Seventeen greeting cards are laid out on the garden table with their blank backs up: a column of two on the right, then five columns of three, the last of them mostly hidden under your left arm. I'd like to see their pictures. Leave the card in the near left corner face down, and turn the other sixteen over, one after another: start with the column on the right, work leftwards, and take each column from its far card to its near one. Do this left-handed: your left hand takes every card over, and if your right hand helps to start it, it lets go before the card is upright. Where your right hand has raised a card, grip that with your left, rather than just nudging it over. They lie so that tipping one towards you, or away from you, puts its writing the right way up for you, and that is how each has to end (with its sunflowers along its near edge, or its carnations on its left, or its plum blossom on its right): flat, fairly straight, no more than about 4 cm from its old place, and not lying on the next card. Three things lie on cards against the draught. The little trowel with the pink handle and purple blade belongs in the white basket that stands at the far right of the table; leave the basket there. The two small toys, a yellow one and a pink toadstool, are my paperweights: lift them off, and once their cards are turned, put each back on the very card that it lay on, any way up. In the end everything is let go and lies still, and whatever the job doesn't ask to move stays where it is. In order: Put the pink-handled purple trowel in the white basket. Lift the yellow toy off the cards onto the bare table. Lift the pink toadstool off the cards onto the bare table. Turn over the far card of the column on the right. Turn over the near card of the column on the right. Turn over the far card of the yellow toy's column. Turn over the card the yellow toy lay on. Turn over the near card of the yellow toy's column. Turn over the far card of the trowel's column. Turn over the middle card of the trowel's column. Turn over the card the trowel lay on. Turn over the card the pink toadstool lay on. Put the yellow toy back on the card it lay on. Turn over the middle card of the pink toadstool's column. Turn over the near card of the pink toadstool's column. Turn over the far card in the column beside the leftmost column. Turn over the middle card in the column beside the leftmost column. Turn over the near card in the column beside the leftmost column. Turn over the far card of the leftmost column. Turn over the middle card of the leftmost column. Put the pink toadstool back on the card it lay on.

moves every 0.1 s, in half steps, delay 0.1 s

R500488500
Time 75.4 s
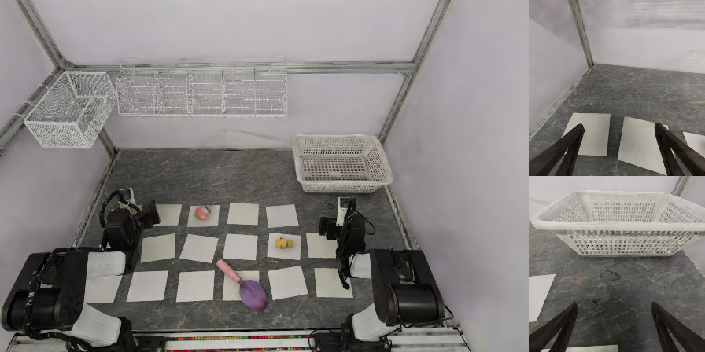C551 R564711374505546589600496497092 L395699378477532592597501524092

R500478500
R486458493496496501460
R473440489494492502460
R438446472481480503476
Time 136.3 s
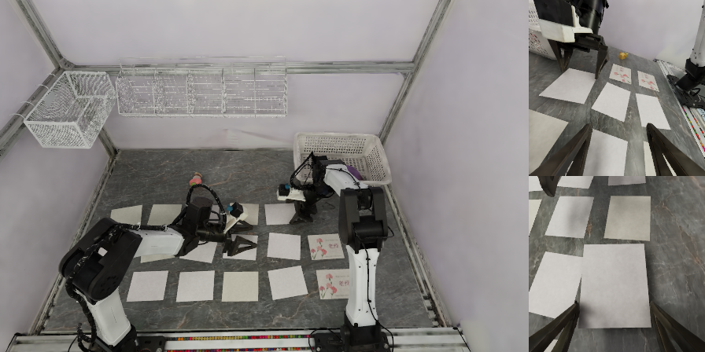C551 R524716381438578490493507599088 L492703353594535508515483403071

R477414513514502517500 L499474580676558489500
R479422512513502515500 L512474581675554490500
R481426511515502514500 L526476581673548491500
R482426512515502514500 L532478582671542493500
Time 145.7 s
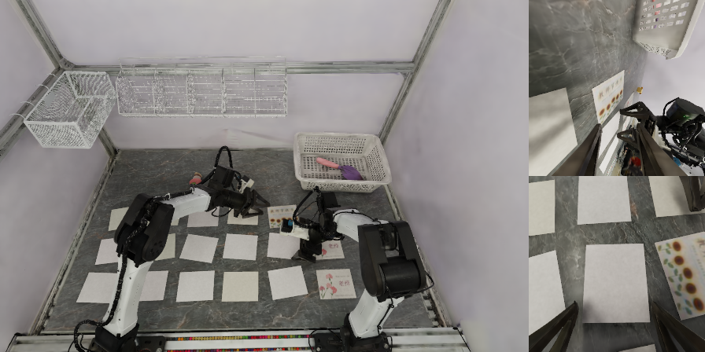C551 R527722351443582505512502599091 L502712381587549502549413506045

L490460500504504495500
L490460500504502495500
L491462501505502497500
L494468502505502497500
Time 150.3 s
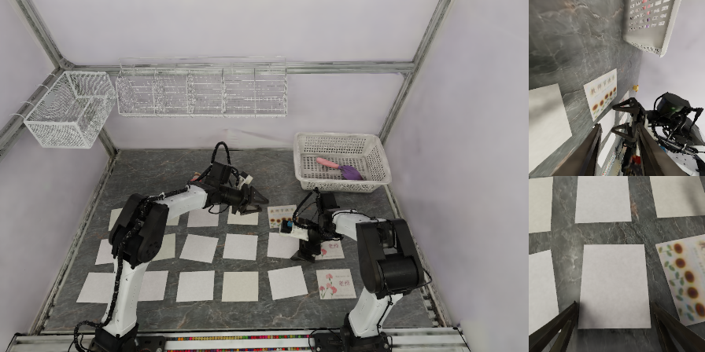C551 R526723352442581506510500599090 L501707381588547502547412503051

R503498498 L460486476563530493514
R503488498 L454466471596544488500
R502464499498500501500 L459440465630558482500
R499438498499498503500 L468426464652568479500
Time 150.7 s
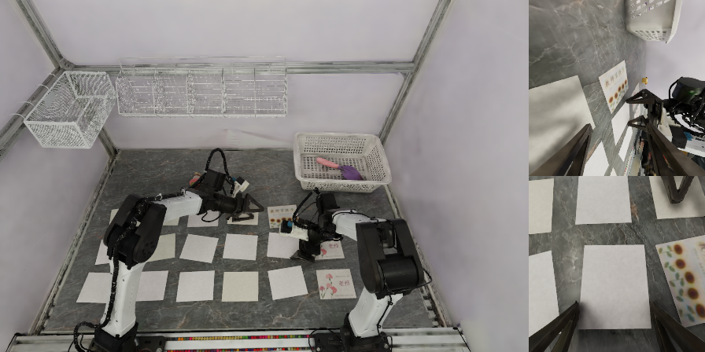C551 R526723352442581506510500599088 L494712377588547501547414479071

R487408499500496510500 L479426461666572477500
R475378505505492521500 L482434459671570478500
R466376514509490528500 L485444457674568479500
R461386507509490530500 L490446456676566478500
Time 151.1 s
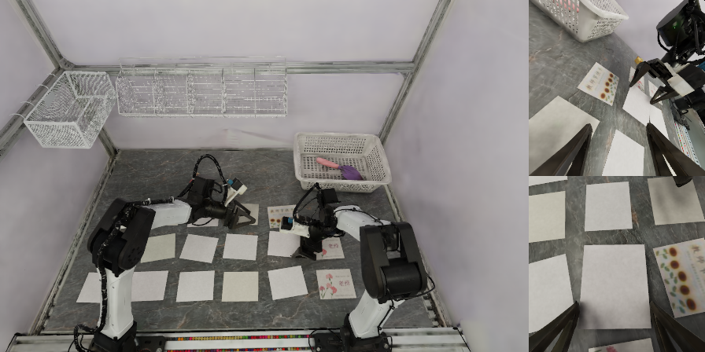C551 R526716352442581503509503600088 L490707370592539502523450416071

R468416500505492525500 L498444458677562476500
R474434498505494521500 L502446457679558475500
R479442505508496519500 L509448456680556477500
R481444511511496517500 L516450453680554477500
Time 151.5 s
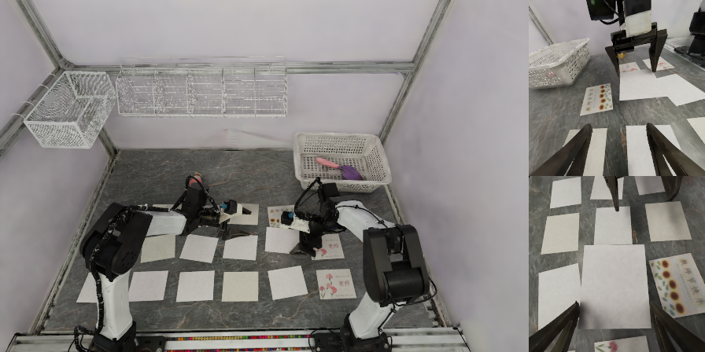C551 R524711351437578500507506600088 L489705364595530501494524403071

R482446512513496515500 L523452453679550475500
R482446512513496515500 L532456447675548476500
R485452513512498514500 L538460453650540478500
R488468508507498510500 L542464462625532481500
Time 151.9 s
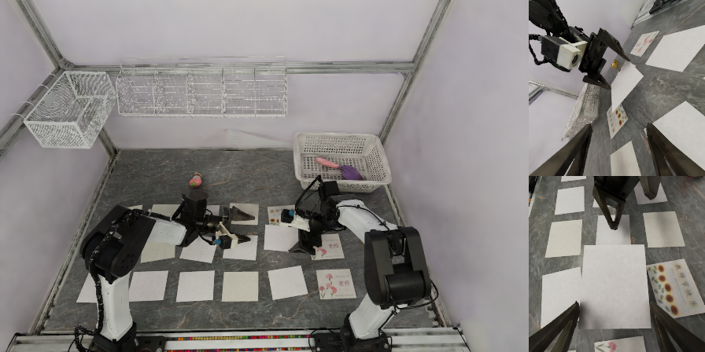C551 R523707352434575502506503600088 L492703357598521499481586453071

R494488502 L552474474584522484500
L563488482551514490500
L555502489525506495485
R501504502 L546504500513502498485
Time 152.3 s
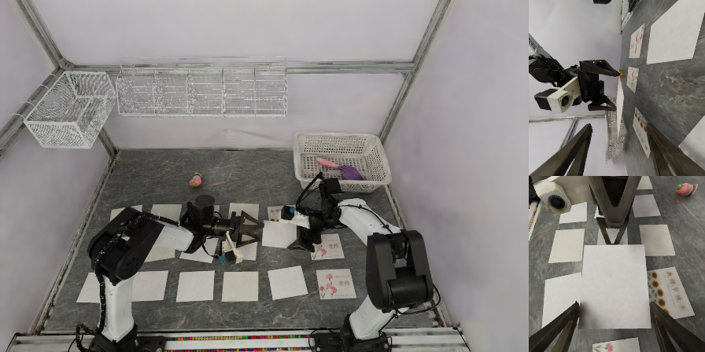C551 R521703352431573503505501600088 L501700352599515494485599495064

R501504502 L526498506507498500492
R501504502 L513496508
R501504502 L506498505
R501504502 L506498501
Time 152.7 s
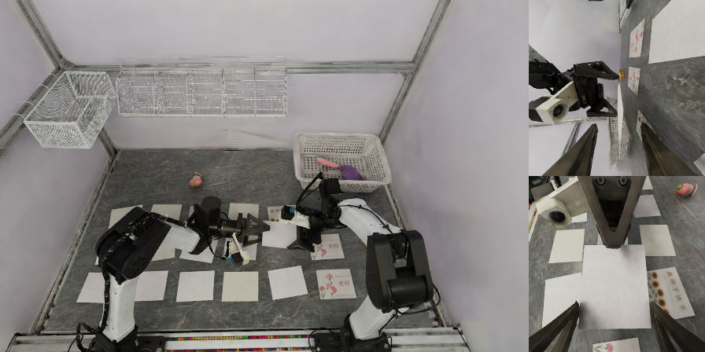C551 R521703352431573503505501600088 L504700352599515495485599498056

R501504502 L506498501
R501504502 L506498501
R501504502 L504498499
R501504502 L504500499
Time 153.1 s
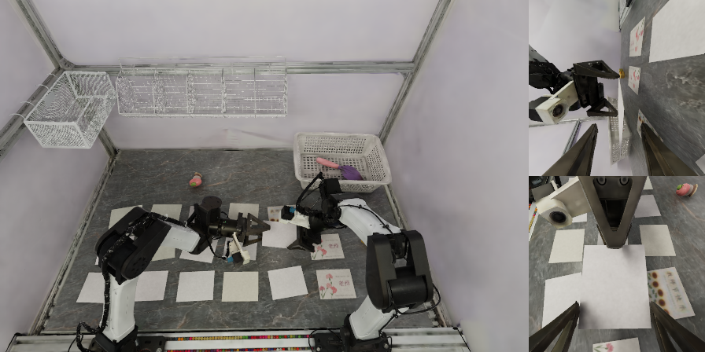C551 R521703352431573503505501600088 L504700353599515496485599499056

L503502498
L502504499
hold
hold
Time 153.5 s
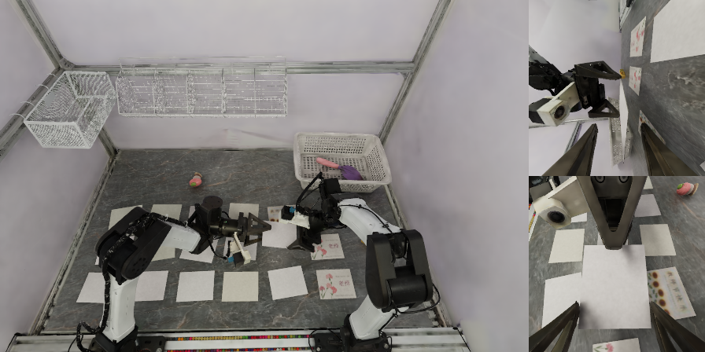C551 R521704352431573503505501600088 L504700353599515495485599499056

hold
hold
hold
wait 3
L498498501502500499460
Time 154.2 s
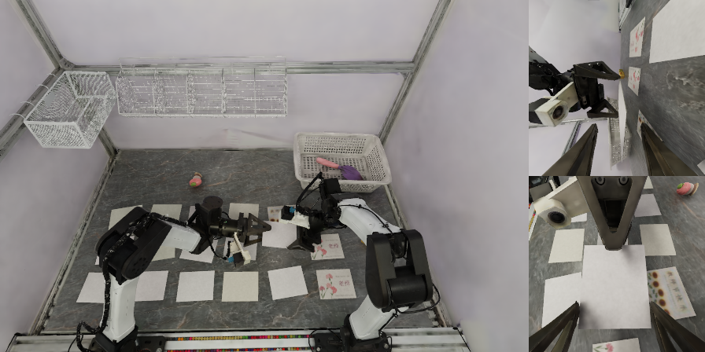C551 R521704352432573503505501600088 L504700353599515495485599498056

L498500501502500499460
L500498500502500499462
L500498500502500499482
L500496500502500499495
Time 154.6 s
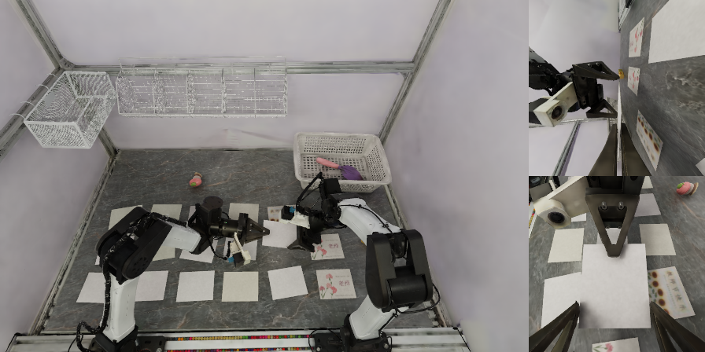C551 R521704352432573503505501600088 L504701352599515495484599499003

L500494500
L500494500
L498494501
R500500500500500500504 L498494501
L500494500
L500494500
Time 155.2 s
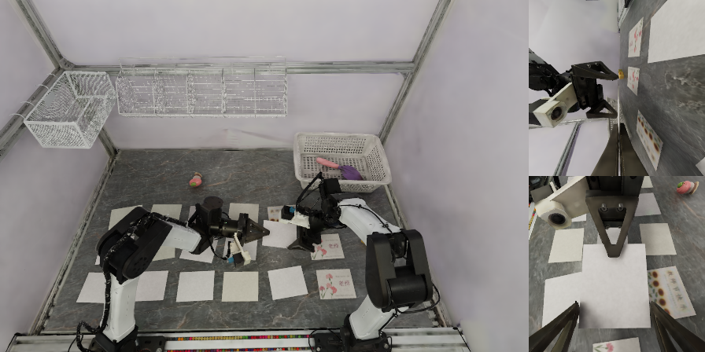C551 R521704352432573503505501600090 L504701352599515495485599499002

hold
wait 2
R508492497
R515484497
R551474497501498497500
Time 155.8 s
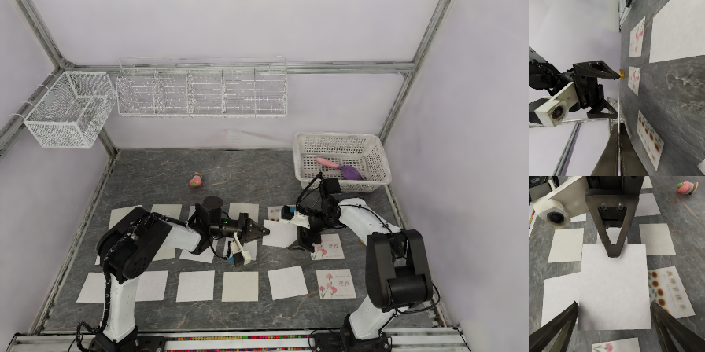C551 R521704352432573503505501600091 L504700353599515495485599498002

R580466494501494497500
R608470487499492496500 L500498500484498501499
R612484472496486493500 L502498499469494504499
R582500449493482493500 L504498499428486508499
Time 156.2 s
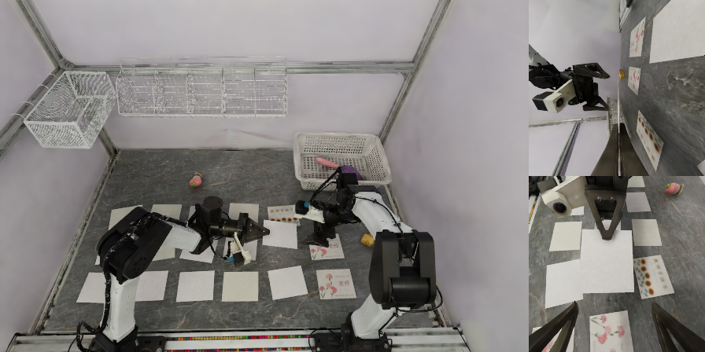C551 R536699355433574506505497600091 L504700353599515496485599494002

R552506438493482493500 L509496499394480514499
R526508432494482495500 L513494498364472517499
R512508429495484496500 L518492498346468520499
R508506429495488496500 L517490500338462521499
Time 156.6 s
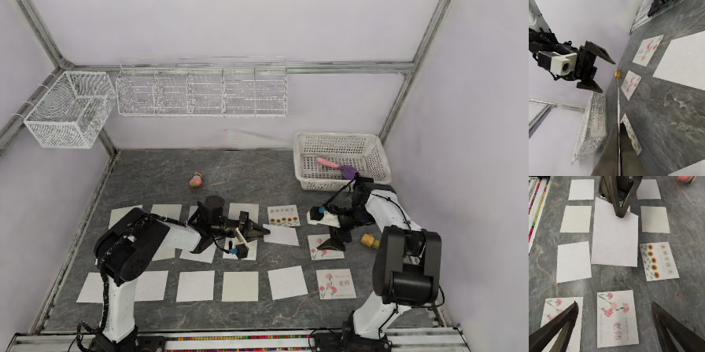C551 R543700350435576500498499600091 L505700353598519497482585450002

R508502434497490495500 L517492500330458521499
R511502437497492495500 L516492502329452522499
R511504437497492495500 L514492500329450522499
R511504437495494496500 L514496500330446524499
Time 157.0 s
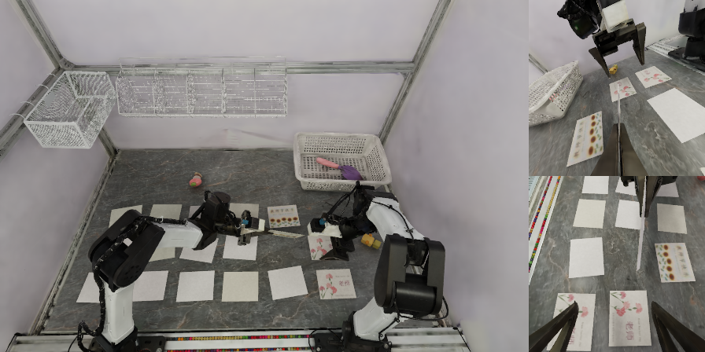C551 R543702342437578497492498600091 L508700353596527498492522403002

R511504437494494495500 L514502500332444522499
R511504437494494495500 L514506500334440523499
R509506436494492495500 L513506498336436522499
R508506434494492495500 L513504498343434522499
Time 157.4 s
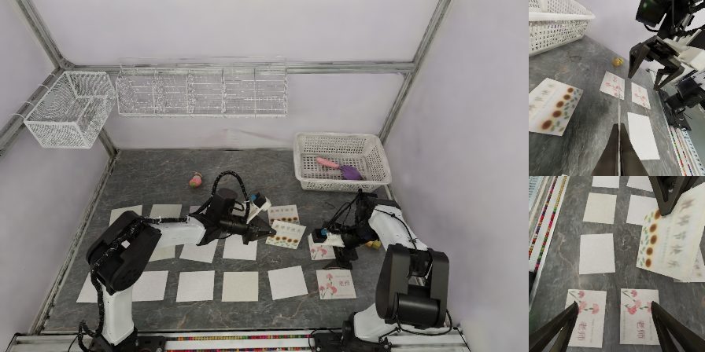C551 R545703336440580495489498599091 L510701353593537498520446418002

R508508434494492495500 L513504498350434522499
R495510438495494496500 L512522499379444517499
R478512442493496497500 L508542502405454514499
R443520454493498497500 L506562501439470510499
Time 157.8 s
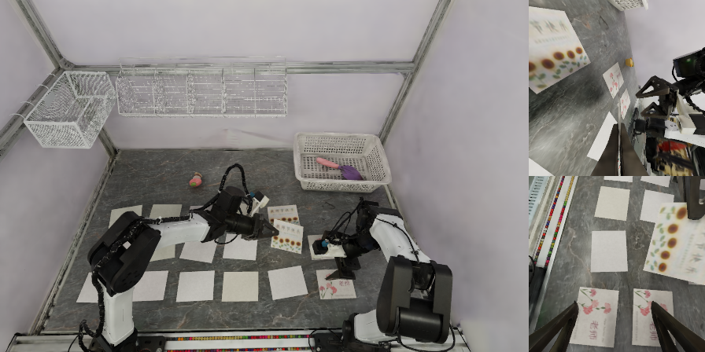C551 R545705329442581493485498599091 L511702352590544498543412478002

R414526469 L504578499464482507499
R411538483 L504570499482492505499
R421544498497512499500 L503552498492496503499
R450542508499516503500 L506530498
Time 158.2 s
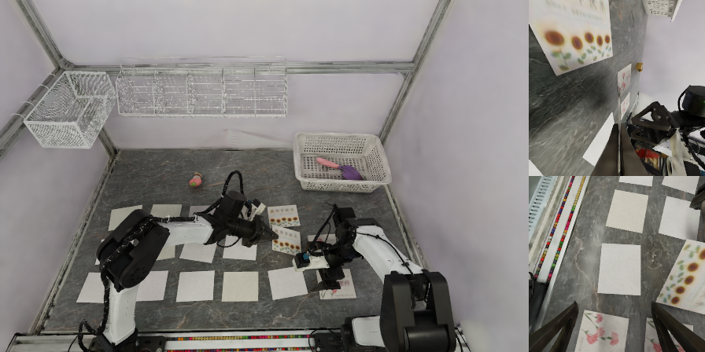C551 R533710323445582487478500597091 L511710352588547498547412501002

R471534510499514503500 L506522498
R488530511498514504500 L505524497498500501540
R493530504498510504500 L502526496498500501540
R495524496496506505500 L501526494497500502531
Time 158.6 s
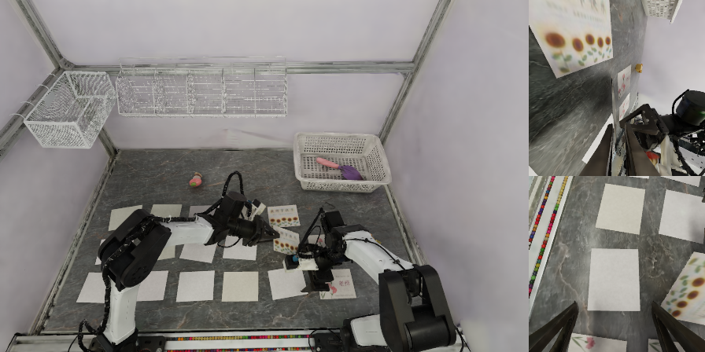C551 R528716324445583491482499598091 L511710353589546498546411501040

R496518493496504505500 L501528494498502504506
R496510493496504505500 L501526494
R496506491496504505500 L502516496
R495502489495504503500 L502504499
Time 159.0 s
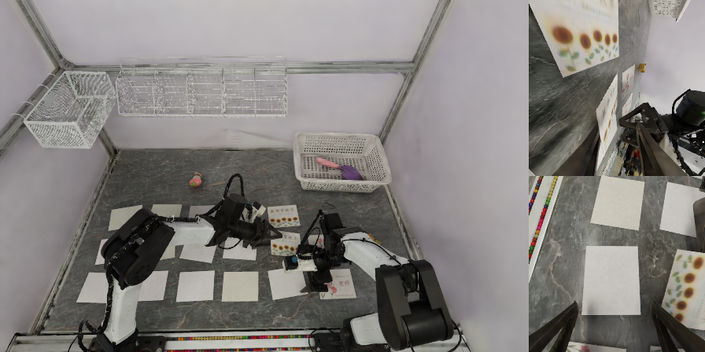C551 R528718325445583492483498598091 L511713352588547497547412502045

R497502488493504504500
R497500488493504504500
R495500486493502504500
R497500488495502503500
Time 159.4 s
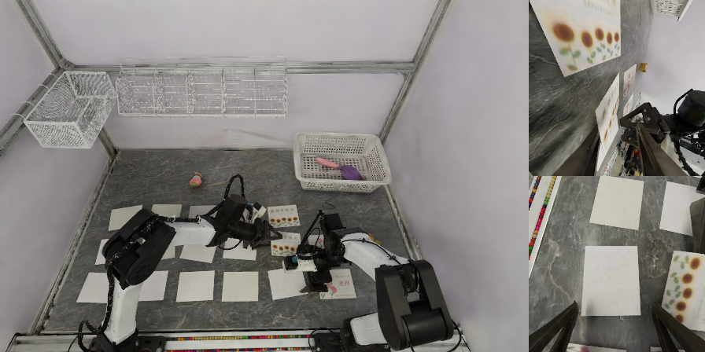C551 R528718325444583492484499599091 L512713352588548497548412502045

R497498492
R498498494
hold
hold
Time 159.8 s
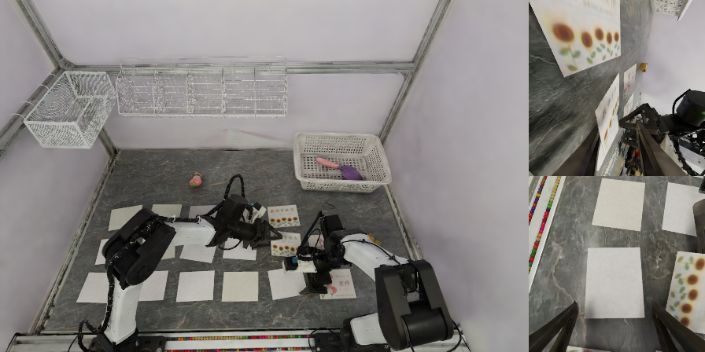C551 R528719324443582491484500599091 L511713352588548497548412501045

hold
L501496502
L501496502
L501496502
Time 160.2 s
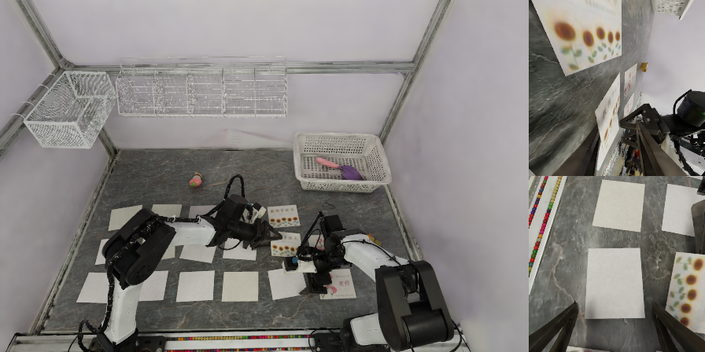C551 R527718324443582491484500599091 L511714352588548497548412502045

L501496502
L501496502
R501508502 L492496503
R501516502 L482496502
R501520502 L463492503
R501522504 L448488499
R500518507 L440474497
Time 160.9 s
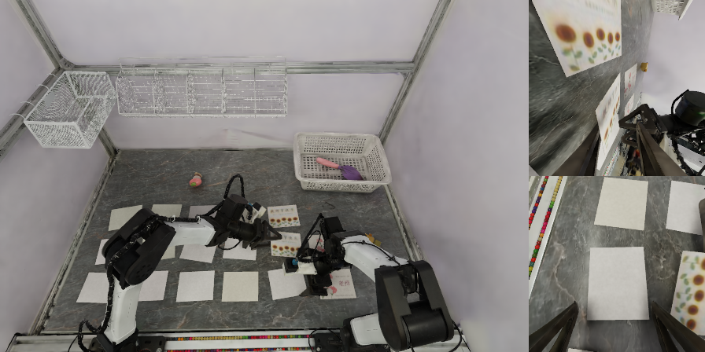C551 R528720322443582490484501599091 L509714352587549497549413501045

R500514510 L443456495
R500510510 L462452490
R501508509 L472458487
R500508507 L480478485
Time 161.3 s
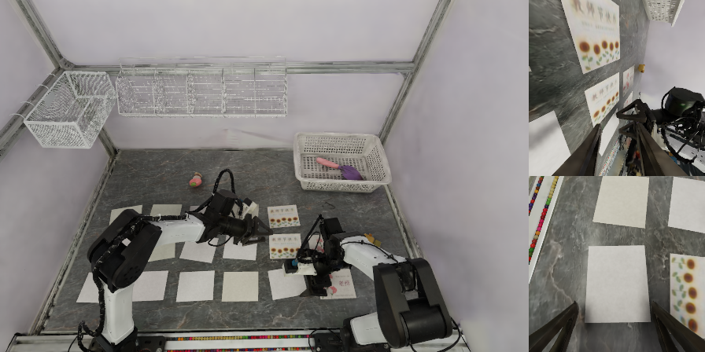C551 R528721323443582490484501599091 L504709354588548499548412500045

R502508506 L483492485
R501506504 L485494488
R501504504 L487492492
L486492493
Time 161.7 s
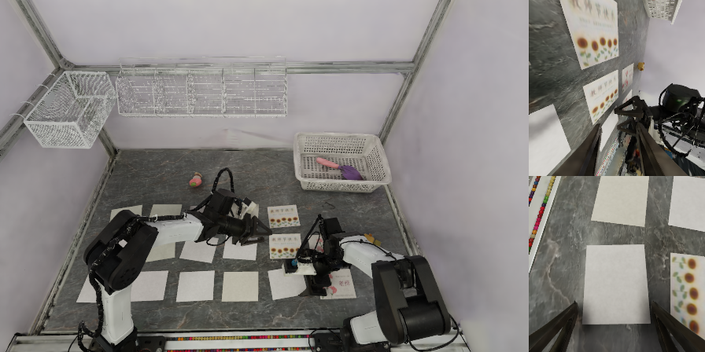C551 R528722323443582490484501599091 L503708353587549498549413501045

L486490493
L488492493
L494492495
L499496496
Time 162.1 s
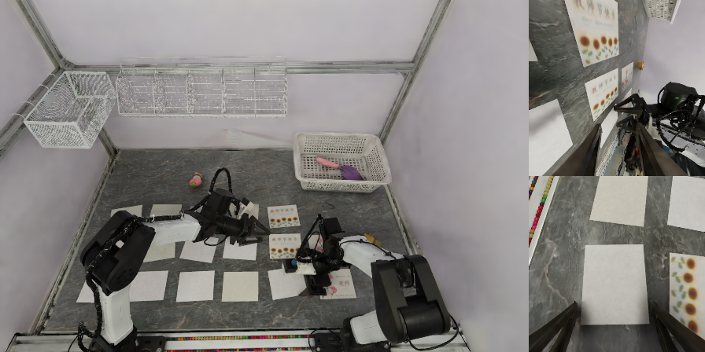C551 R527722324443582491484500599091 L501707352588548497548412501045

hold
hold
hold
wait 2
L499498498509502499526
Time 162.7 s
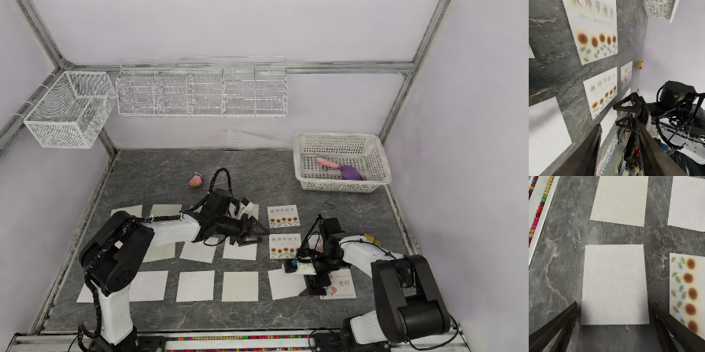C551 R527722324443582491484500599091 L501707352588548496548412501045

R500502500 L497496495518506498526
L494490487539516497514
R500504500 L494482485559524494500
L497478481579532492500
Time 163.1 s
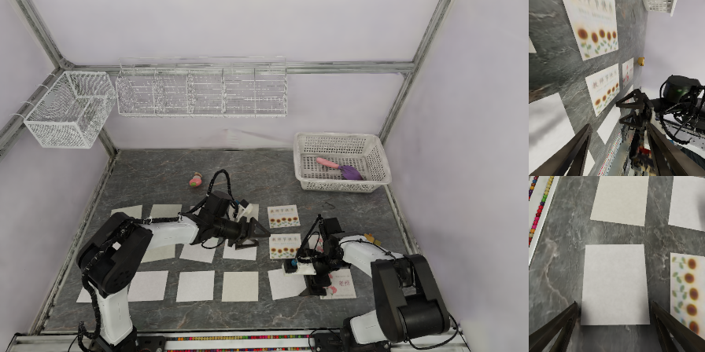C551 R528722323443582490484501599091 L499707349588548496547413489071

L498478479589536493500
R500504500 L500478478596538493500
R500506500 L501480480601540492500
R500508500 L503480479602540494500
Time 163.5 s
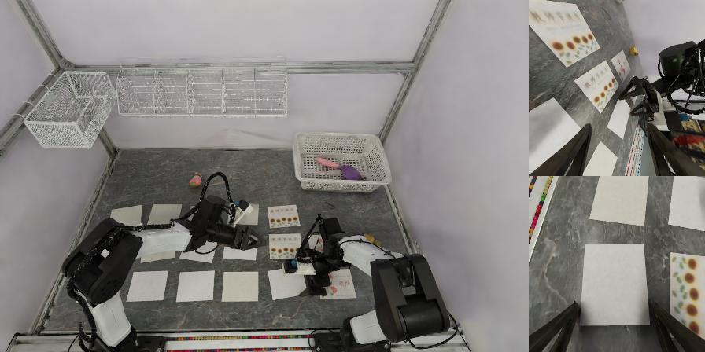C551 R528722324443582490484501599091 L497705345589546498540421453071

R501510502 L504480478604540493500
R501506502 L504482478605538494500
R500502500 L503482476605538494500
R502504499 L504482478605536494500
